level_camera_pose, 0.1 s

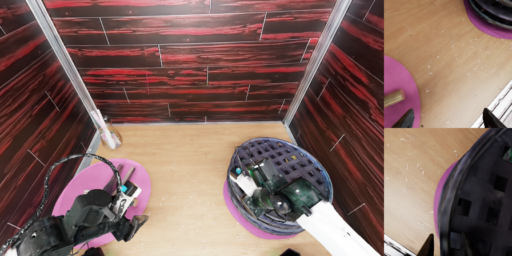R 176 616 265, -16 91 38, 77 -12 62, 33. L -190 593 217, 51 70 50, 75 -8 -65, 76. Camera 796, -2 71 70, 100 3 0
R544654316484591538577488562033 L453648304551570550575492435076

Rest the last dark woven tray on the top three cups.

R544654316484591537577488562033 L452648304551570550575492435076
